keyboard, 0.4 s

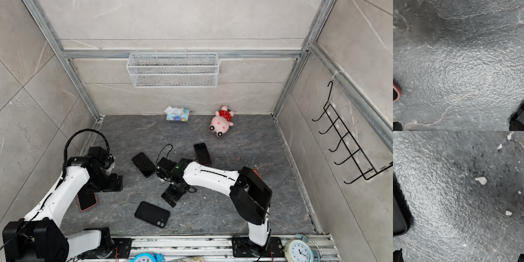R -82 817 312, -15 99 4, 60 6 79, 91. L -374 786 324, -1 100 7, 100 1 6, 91. Camera 888, 0 77 64, 100 0 0

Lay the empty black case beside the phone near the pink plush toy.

R> a28 r4 s38 i2 q8 j2
